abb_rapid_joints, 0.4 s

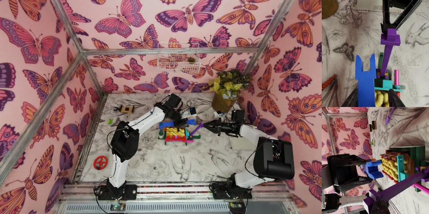R joints -10 89 48 -23 -72 28, 320 -195 160, 30 91 -27, -9 -25 -96, 0. L joints -39 118 100 -39 31 39, 342 -89 160, 4 -70 -71, -100 -4 -2, 42. Camera -120 61 885, 63 1 -78, -1 -100 -2
T_ROB_R: MoveAbsJ [-9.7,89.3,48.4,-22.9,-71.6,27.5], vmax, fine, tool0;
T_ROB_R: g_MoveTo 0.0;
T_ROB_L: MoveAbsJ [-39.3,117.6,99.9,-39.0,31.2,39.2], vmax, fine, tool0;
T_ROB_L: g_MoveTo 42.1;

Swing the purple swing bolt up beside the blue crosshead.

T_ROB_L: MoveAbsJ [-40.3,116.8,98.0,-41.7,33.6,41.9], vmax, fine, tool0;
T_ROB_L: g_MoveTo 41.6;
